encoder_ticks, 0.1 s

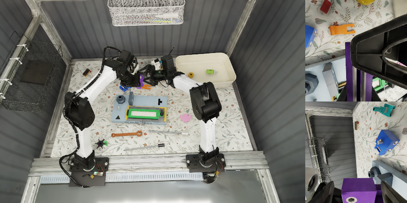R joints 23 117 83 4 -46 65, 451 18 169, 27 90 -34, -6 -34 -94, 73. L joints -29 115 108 -61 14 -17, 393 44 163, 19 -38 -91, -28 -91 32, 22. Camera -182 -48 959, 50 1 -86, -3 -100 -3
2306,3379,2989,2097,1523,2783,73,1724,3356,3277,1349,2205,1851,22

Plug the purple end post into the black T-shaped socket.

2307,3381,2992,2095,1527,2775,74,1726,3354,3275,1357,2215,1856,0
